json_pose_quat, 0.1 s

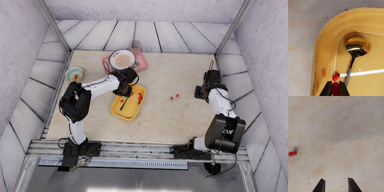R 316 -364 122, 41 -7 -91, -17 -99 0, 29. L 334 102 69, 25 8 -96, -19 -97 -13, 8. Camera -165 -37 951, 48 1 -87, 3 -100 1
{"right": {"position": [0.316, -0.364, 0.122], "rotation": [0.018, 0.974, -0.084, 0.212], "gripper": 0.029}, "left": {"position": [0.334, 0.102, 0.069], "rotation": [0.054, -0.986, 0.102, -0.123], "gripper": 0.008}}

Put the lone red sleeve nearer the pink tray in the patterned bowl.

{"right": {"gripper": 0.030}, "left": {"position": [0.338, 0.128, 0.125], "rotation": [0.043, -0.993, 0.041, -0.105], "gripper": 0.003}}
